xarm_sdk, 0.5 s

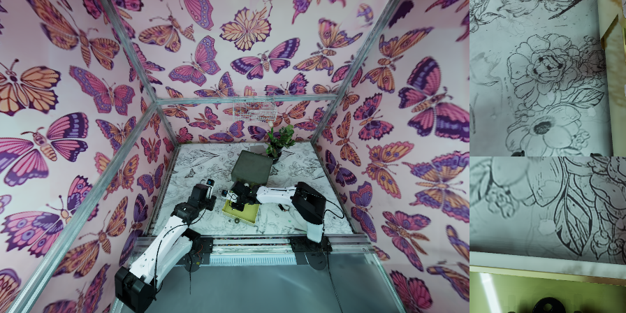R 210 94 26, 12 47 -88, 96 -28 -2, 36. L 213 215 122, 59 -24 -77, -37 -93 0, 38. Camera -113 69 877, 63 1 -77, -1 -100 -3
right.set_servo_cartesian([209.8, 94.1, 25.8, -178.8, -28.7, 73.0])
right.set_gripper_position(326)
left.set_servo_cartesian([212.5, 214.6, 122.4, 179.9, -39.3, -21.7])
left.set_gripper_position(345)

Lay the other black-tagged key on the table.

right.set_servo_cartesian([212.6, 92.0, 23.9, -179.5, -28.3, 72.8])
right.set_gripper_position(329)
left.set_servo_cartesian([212.7, 214.4, 122.6, 179.9, -39.3, -21.7])
left.set_gripper_position(339)
